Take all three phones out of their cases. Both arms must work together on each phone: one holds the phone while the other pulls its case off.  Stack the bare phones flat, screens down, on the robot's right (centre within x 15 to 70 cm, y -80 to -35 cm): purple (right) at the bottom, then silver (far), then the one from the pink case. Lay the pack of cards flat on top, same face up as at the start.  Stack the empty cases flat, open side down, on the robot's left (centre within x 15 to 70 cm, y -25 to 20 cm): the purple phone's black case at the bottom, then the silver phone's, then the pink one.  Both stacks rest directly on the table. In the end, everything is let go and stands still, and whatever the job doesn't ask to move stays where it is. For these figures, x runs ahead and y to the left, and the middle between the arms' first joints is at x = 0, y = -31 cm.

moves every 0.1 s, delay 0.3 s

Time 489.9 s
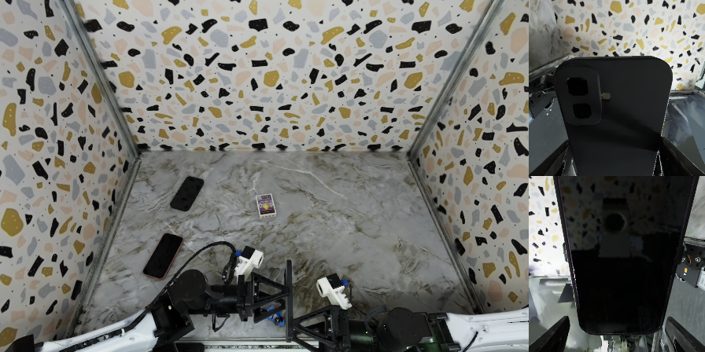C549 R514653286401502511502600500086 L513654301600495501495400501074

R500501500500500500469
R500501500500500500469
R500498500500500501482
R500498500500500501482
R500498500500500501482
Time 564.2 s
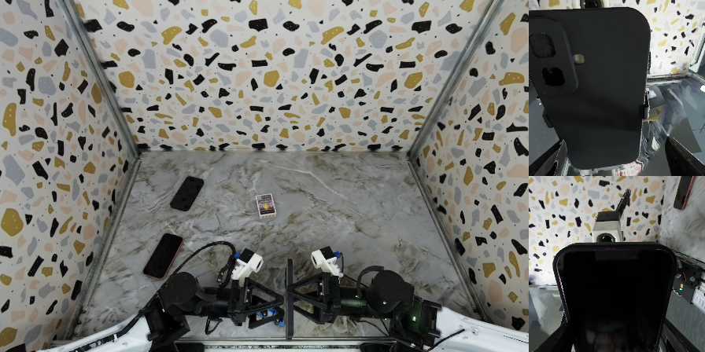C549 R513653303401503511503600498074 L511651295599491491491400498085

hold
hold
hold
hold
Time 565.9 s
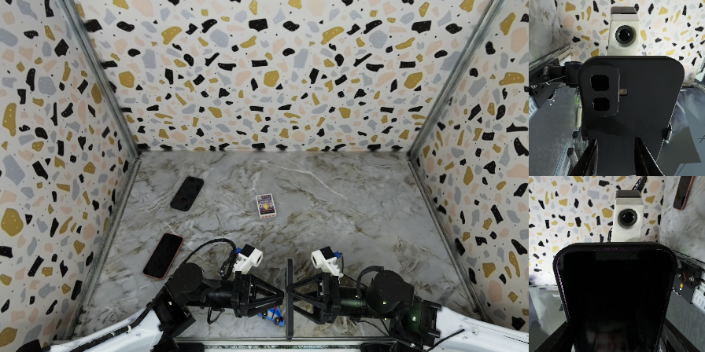C549 R513653303401504511503600498074 L511657302600495492495400503030

L501491500503500497500
L501491500502500497500
L501492500502500497500
L501493500
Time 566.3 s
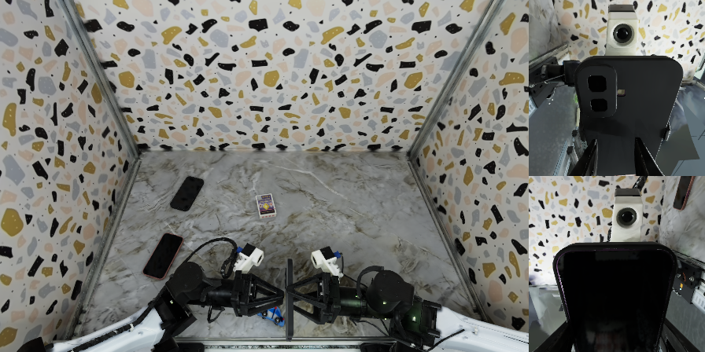C549 R513653303401504511503600498074 L511656302599494490494400503030

L501495500
L500496500
L500497501
L500498500
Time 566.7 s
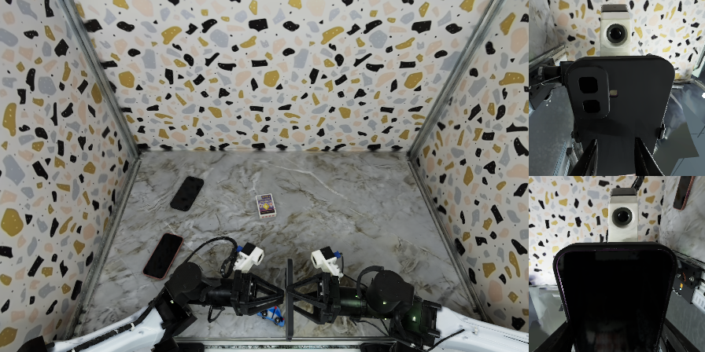C549 R513653303401504511503600498074 L511655302599492490492400501030

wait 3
L502499500
L504499500
L506498500
L507498500
L505497501
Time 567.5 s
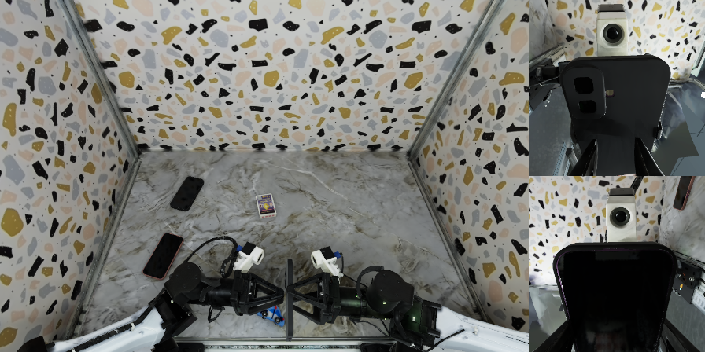C549 R513653303401504511503600498074 L511655302599492490492400501030

L502497502
L502497501
L501496501
L502496501
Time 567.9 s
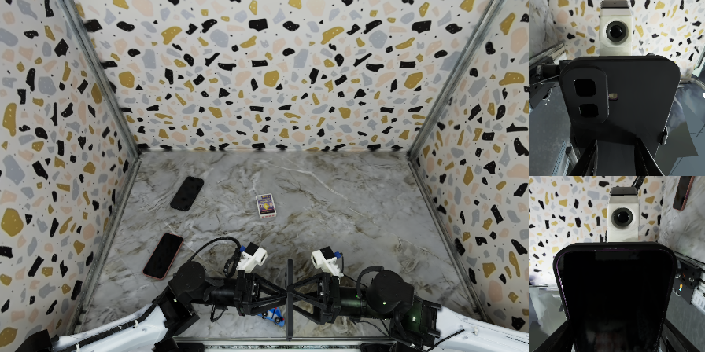C549 R513654303401504511503600498074 L513655301599493489493400502030

L502497501
L502497501
L501496501
L501496501
L501497500
L501497501
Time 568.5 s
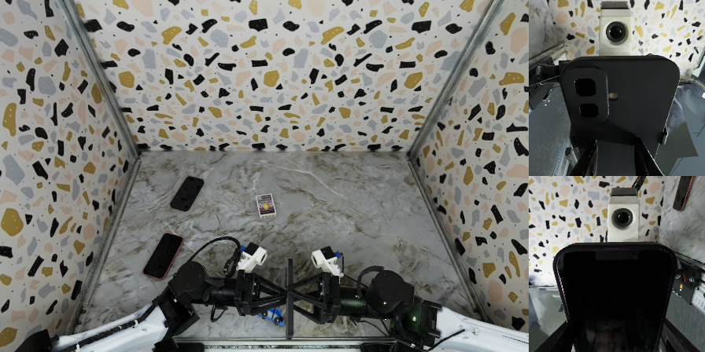C549 R513653303401503512503600499074 L513655302599493489493400502030

L501497501
L501497501
R499500500 L502496500
R498500500 L503496500
R498500500 L503496500
R498499500 L503496500
R498499500 L503496500
R498499499 L503496500
R498499499 L503496499
R498498499 L503496499
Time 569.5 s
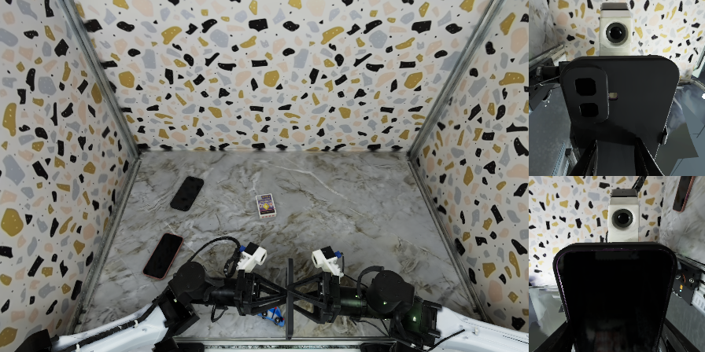C549 R513653303401503512503600499074 L513655302599492490493400502030

R498498499 L503496499
R498498499 L503497499
R498498499 L503497499
R498498499 L503497499
R499498498 L503497499
R499498498 L503497499
R498498498 L503497499
R498499499 L503497499
R497499499 L504497499
R496498499 L505497498
R496498498 L505497498
R496498498 L504497498
R496498498 L504497498
R496498497 L504497497
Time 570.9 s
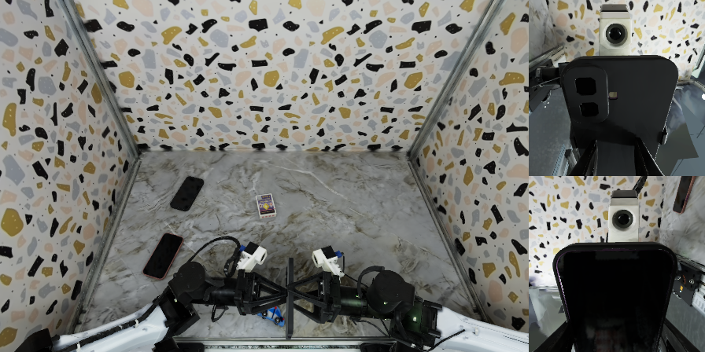C549 R513653303401503513503600499074 L513655302599492491492400502030

R496498497 L504497497
R496498497 L504497497
R496498497 L504497497
R496498497 L504497497
R496498497 L504497497
R496498497 L504497497
R496498497 L504497497
R496498497 L504497497
R496498497 L504497497
R495498497 L505497497
R494498497 L506497497
R494498497 L506497497
R494498497 L506497496
R494498496 L506497496
R494498496 L506497496
R494498496 L506497496
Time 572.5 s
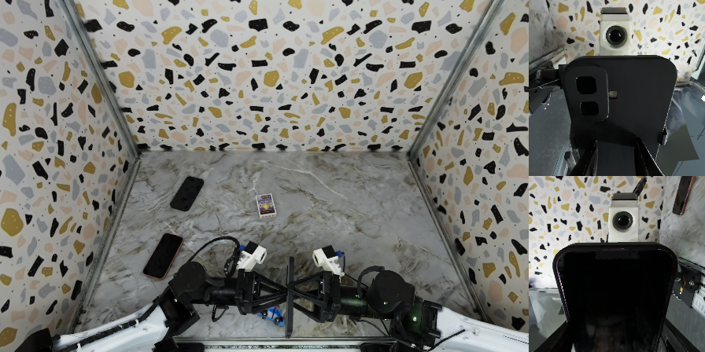C549 R513653304401503514503600499074 L513655303599492492492400502030

R494498496 L506497496
R494498496 L506497496
R494498496 L506497496
R494498496 L506497496
R494498496 L506497496
R494498496 L506497496
R494498496 L506497496
R494498496 L506497496
R493498496 L507497496
R492498496 L508496496
R492498496 L508496496
R492498496 L508496496
R492498496 L508496496
R492498496 L508496496
R492498496 L508496496
R492498496 L508496496
R492498496 L508496495
R492498496500497501490 L508496496
R492498496500497501490 L508496496
R492498496500497501490 L508496495
R492498496500497501490 L508496495
R492498496500497501490 L508496495
R492498496500497501490 L508496496
R491498496500497501490 L509496495
R490498496500497501490 L510496495
R490498496500497501490 L510496495
R490498496500497501490 L510496495
R490498496500497501490 L510496495
R490498496500497501490 L510496495
R490498496500497501490 L510496495
R490498496500497501490 L510496495
R490498496500497501490 L510496495
R490498496500497501490 L510496495
R490498496500497501490 L510496495
R490498496500497501490 L510496495
R490498496500497501490 L510496495
R490498496500497501490 L509496495
R490498496500497501490 L509496495
R493498496500497501490 L507496495
R495498496500497501490 L504497496
R498498495500497501490 L501497496
R500498495500497501490 L499497496
R500498495500497501490 L499497496
R500499495499497500490 L500499496
R499501496499497500490 L500500497
R499500496499497500490 L500500497
R499500496499497500490 L500500497
R499501495499497500490 L500500498
R499500496 L500500498
R499501497
hold
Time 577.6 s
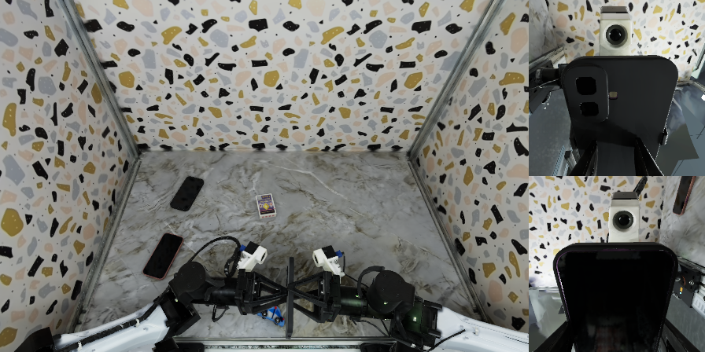C549 R513653304401503513503600499074 L513655302599492491492400502030

hold
hold
hold
L493501502
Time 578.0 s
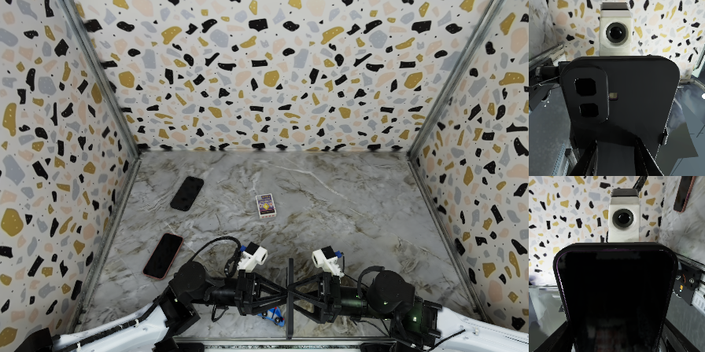C549 R513653303401503512503600499074 L513655302599492490492400502030

L486501502
L482502502
L486506501
R501499502 L488513499497502504500
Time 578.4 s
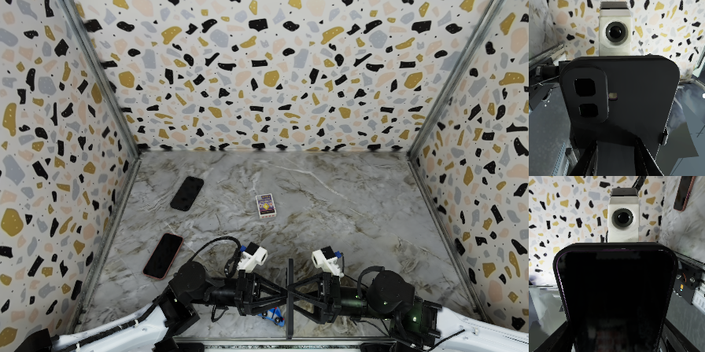C549 R513653303401503511503600498074 L512654302599492490492400501030

R501499502 L490518498495502505500
R501499502 L489519500495501505500
R501499502 L488518499495502504500
R501499502 L489520500494502504500
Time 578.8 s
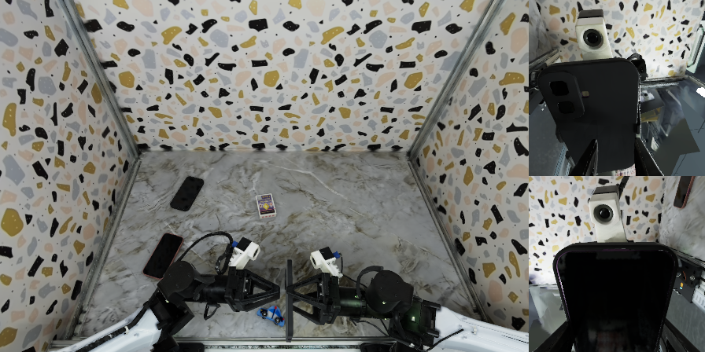C549 R513654302401503510503600498074 L508651303599489491489401497030

R501499502 L489522499493502505500
L491522498493502505500
L494521498493501504500
L496522499493501504500
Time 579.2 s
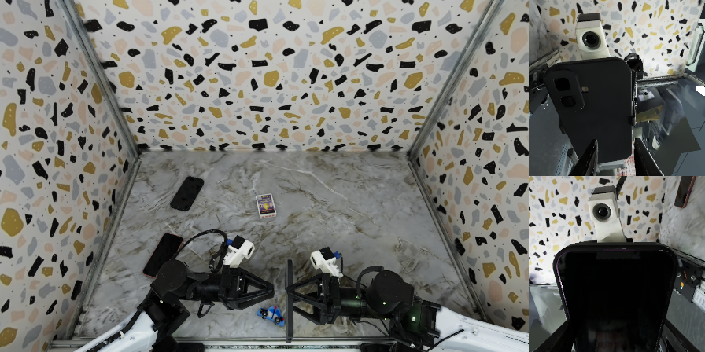C549 R513653302401503510503600498074 L505650303599489491489401496030

L498522500493501505500
L498521500493501504500
L498520501493500504500
L498517501494500504500
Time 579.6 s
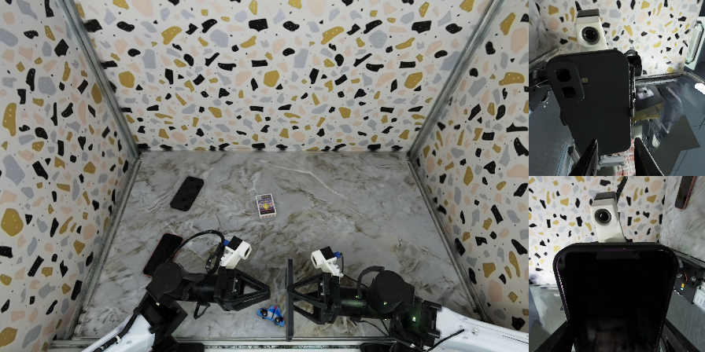C549 R513653302401503511502600498074 L504650302599489490488401495030

L499508501497500502500
L500503500
L500502500
hold
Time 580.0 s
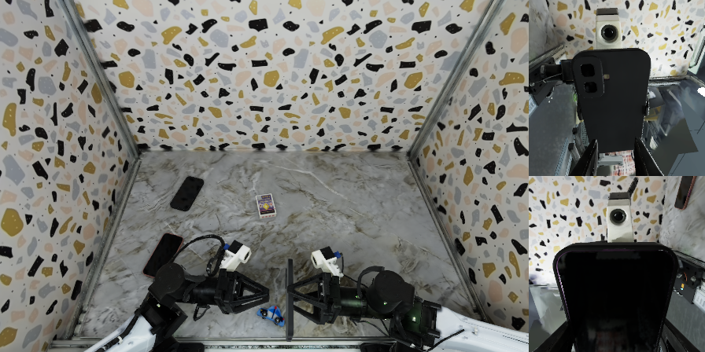C549 R513653302401503511503600498074 L503654302599491490491400500030

hold
hold
hold
L504504508500500500470
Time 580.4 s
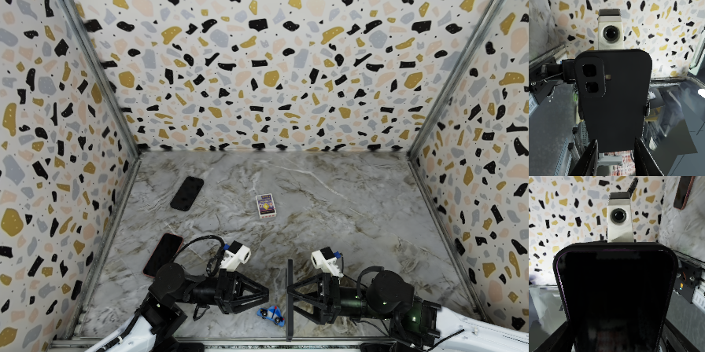C549 R513654302401503511503600498074 L503655302599492490492400501030

L508507516500500500470
L511508522501500500489
L510503521504500498500
L506492513507501495500
L505485510510501494500
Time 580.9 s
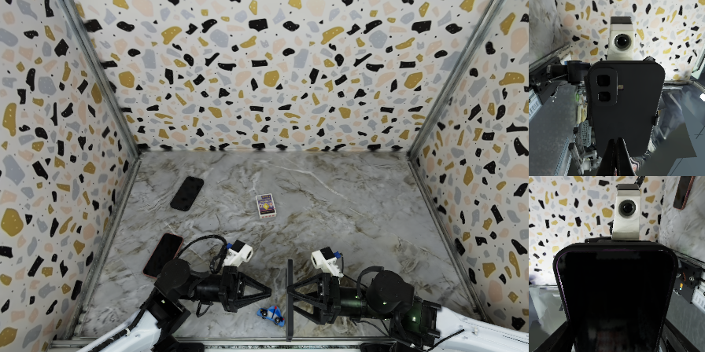C549 R513654302401503511503600498074 L505659306599495491495400505000

L505482509510501493500
L506484510509501494500
L506483510509501494500
L505481508509500494500
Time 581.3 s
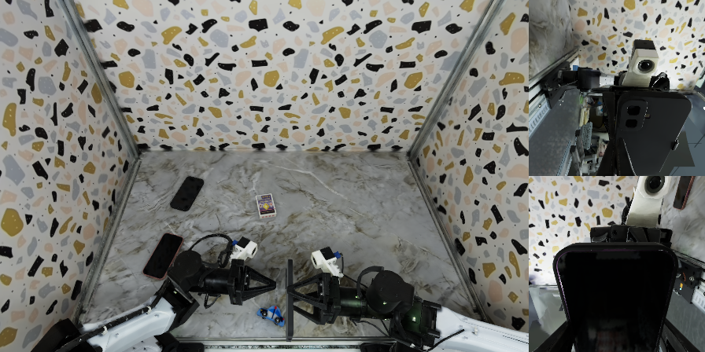C549 R513654302401503511503600498074 L507664311600497491498400509000

L506480506509500495500
L508481505508500495500
L511482504507500496500
L510484504507500496500
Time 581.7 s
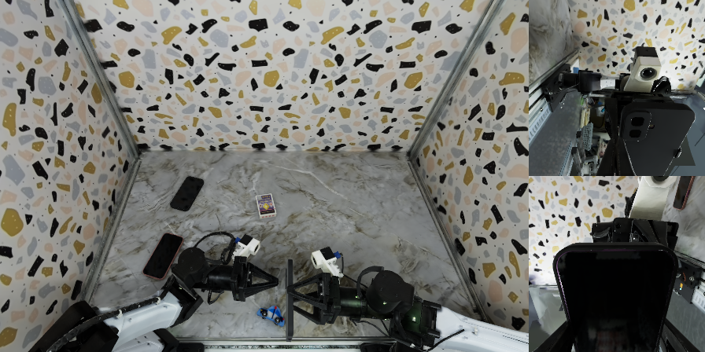C549 R513654302401503511503600498074 L509665313600497491497400508000

L508484503507500496500
L505485505507499496500
L504485504507499496500
L504484504507499496500
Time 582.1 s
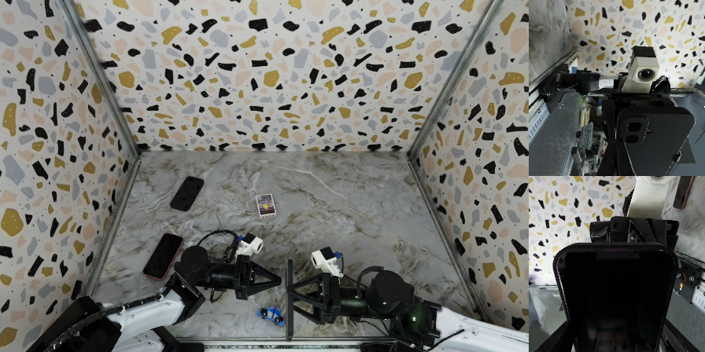C549 R513654302401503511503600498074 L510664314599496489497400507000

L504484504507499496500
L503486503506499496500
L502492501504499497500
L501497500
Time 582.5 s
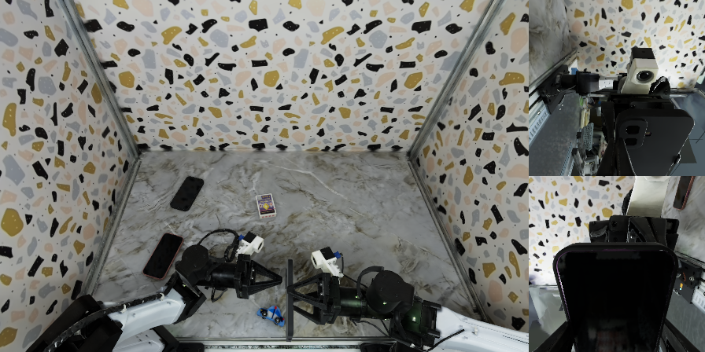C549 R513654302401503511503600498074 L511663314599496490496400506000

hold
hold
hold
hold
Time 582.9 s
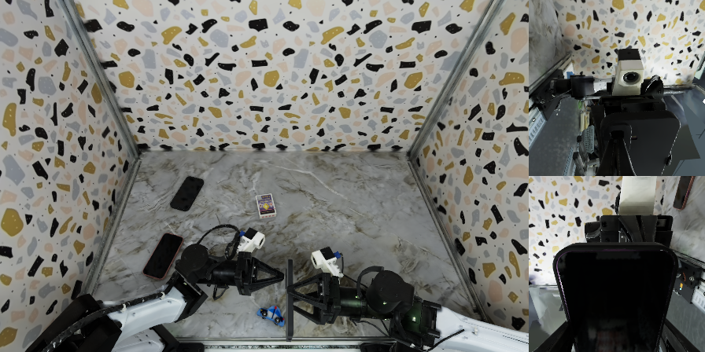C549 R513654302401503511503600498074 L512660315599493490493400501000

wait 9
R499500500 L501501500
R498500500 L502501500
R498499500
R498499501
hold
hold
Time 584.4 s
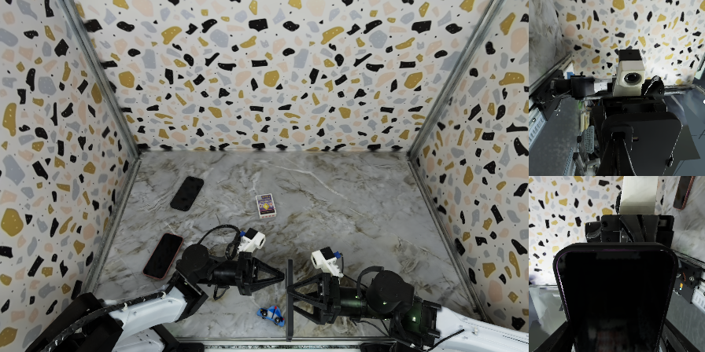C549 R513654302401503511503600498074 L512661315599493490493400501000

hold
hold
hold
hold
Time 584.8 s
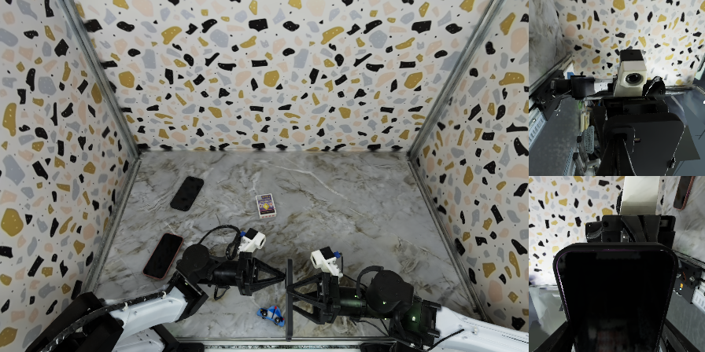C549 R513654303401504511504600498074 L512661315599493490493400501000

hold
hold
hold
hold
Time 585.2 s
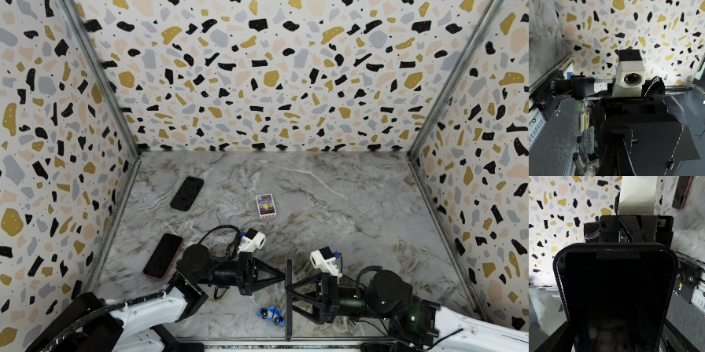C549 R513654303401504511504600498074 L512661315599493490493400501000

hold
hold
hold
hold
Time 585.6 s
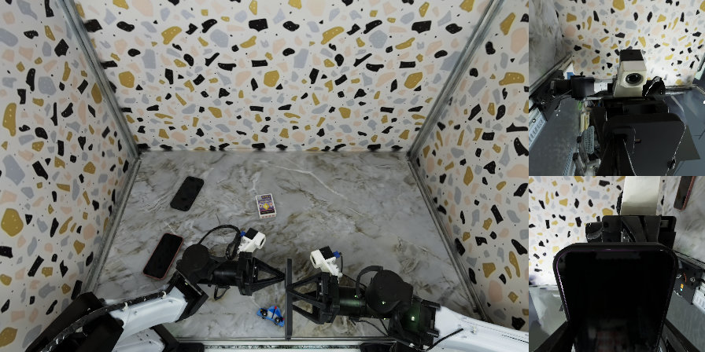C549 R512653303401503511503600498074 L512660315599493490493400501000

hold
R499501500 L501500500
R498501500 L502499500
hold
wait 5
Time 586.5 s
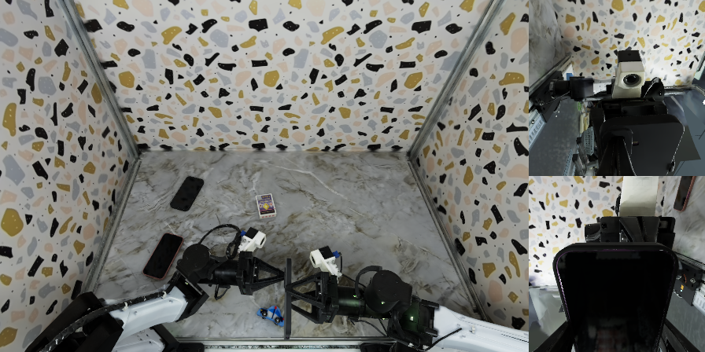C549 R512654303401503512503600498074 L513660315599493491493400501000

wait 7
R499500499 L501501499
R498500499 L502501499
R498500499 L502501499
L502500499
R499498499
R499498499 L501500498
R499498498 L501500498
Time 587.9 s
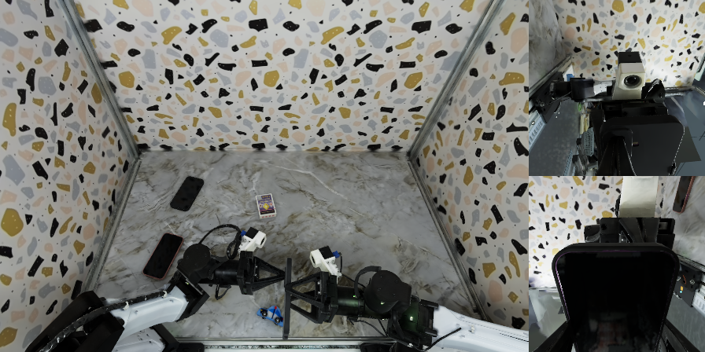C549 R512654303401503513503600498074 L513660315599493491493400501000

R500497498 L501500498
R500497498 L501500498
R499498499 L501500498
R499499499
R499498499 L501500498
R500497498 L501500498
R499497498
R499498498
R498498499 L502500498
R497498499 L503500498
R498497499 L503499498
R498496498 L502499498
R499496498 L502499498
R499496499 L501499499
R499496499 L501499499
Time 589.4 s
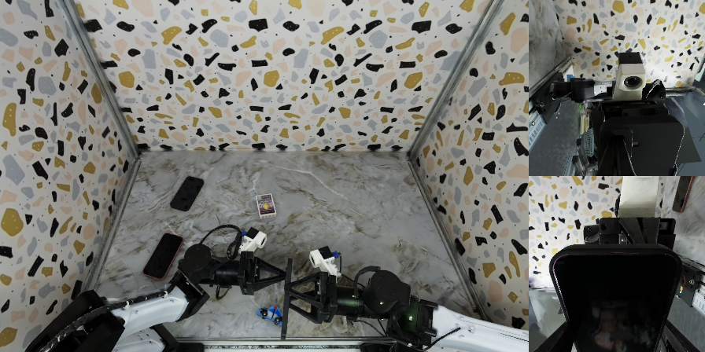C549 R512654303401504513503600498074 L513660315599493492493400501000

R499496499 L501499499
R499496498 L501499499
R499496498 L501499499
R499496499 L501499499
R499496499 L501499499
R499496498 L501499499
R499496498 L501499499
R499496498 L501499499
R498496499 L502499499
R497496499 L503499498
R497496498 L503498498
R498495498 L503498498
R499495498 L502498498
R499495499 L502498498
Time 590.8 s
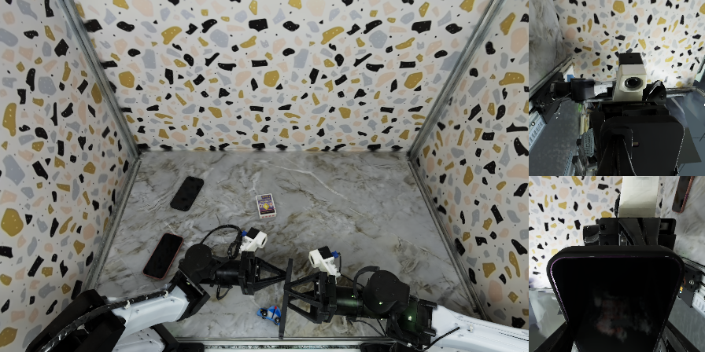C549 R511654304401504513504600498074 L514661315599493492493400501000

R499496499 L501498499
R499496499 L501498499
R499496498 L501499499
R499496498 L501499499
R499496499 L501499499
R499496499 L501499499
R499496498 L501498498
R499496498 L501498498
R499496498 L501498498
R499497499 L501498499
R498497499 L502498498
R497496499 L503498498
R497496499 L503498498
R497496498 L503498498
R498496498 L502498498
R499496498 L502498498
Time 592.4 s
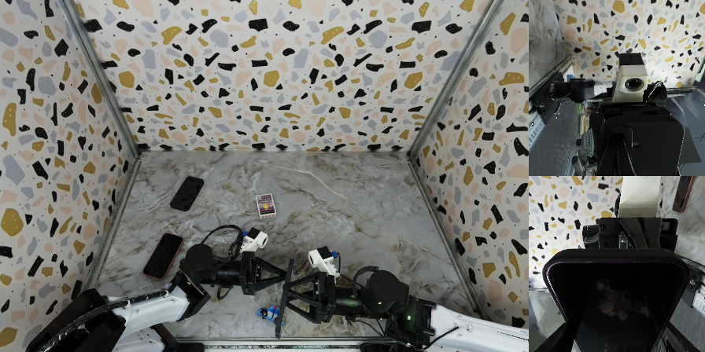C549 R511654304401504513504600498074 L514661315599493492493400501000

R499496498 L502498498
R499496498 L502498498
R499496498 L502498498
R499496498 L502498498
